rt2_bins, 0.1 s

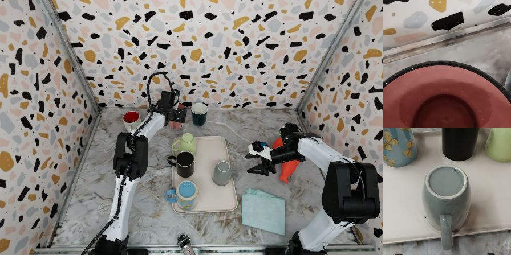R 311 -178 141, 6 81 -58, 100 -7 1, 62. L 637 127 90, 70 -22 -68, -30 -95 -1, 87. Camera -120 64 882, 64 -2 -77, -1 -100 1

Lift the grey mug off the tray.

0 128 129 127 128 128 129 87 128 128 128 128 128 128 118
